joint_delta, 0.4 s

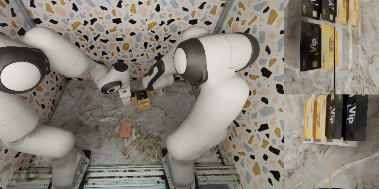R joints 22 4 -9 -149 -4 158 -45, 446 -199 160, 10 -1 -100, 95 30 9, 1. L joints -11 1 -27 -149 21 154 63, 365 26 182, 17 5 -98, -95 -27 -18, 1. Camera -208 -72 868, 65 -3 -76, -2 -100 2

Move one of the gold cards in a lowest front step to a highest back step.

R451502475526551466370499 L468622516575614509386499
